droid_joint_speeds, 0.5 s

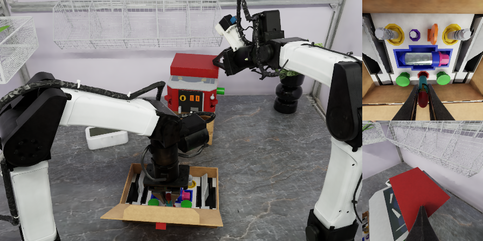R joints 13 96 86 -18 -29 -13, 467 -114 290, 65 64 -41, 69 -72 -2, 0. L joints -60 98 69 -59 -1 -53, 155 34 71, 2 -3 -100, -14 -99 3, 16. Camera -357 22 678, 81 -3 -58, -4 -100 0

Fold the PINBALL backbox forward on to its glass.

[0.01, 0.00, 0.02, -0.07, 0.03, -0.02, 1.00, 0.00, 0.00, 0.00, 0.01, 0.00, 0.00, 0.99]
